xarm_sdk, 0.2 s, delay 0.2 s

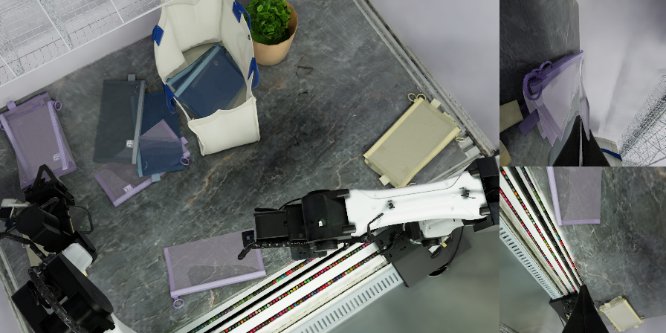R 124 -38 149, 2 5 -100, 93 -38 0, 0. L 552 379 62, 96 -12 -24, 24 -2 97, 3. Camera 102 87 1010, 22 -13 -97, -51 -86 0
right.set_servo_cartesian([123.6, -37.9, 149.2, -179.9, -2.9, 67.8])
right.set_gripper_position(0)
left.set_servo_cartesian([551.6, 379.1, 62.4, 103.8, 0.6, 83.3])
left.set_gripper_position(26)

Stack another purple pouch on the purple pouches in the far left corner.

left.set_servo_cartesian([572.1, 384.7, 59.2, 101.1, -0.7, 85.4])
left.set_gripper_position(0)
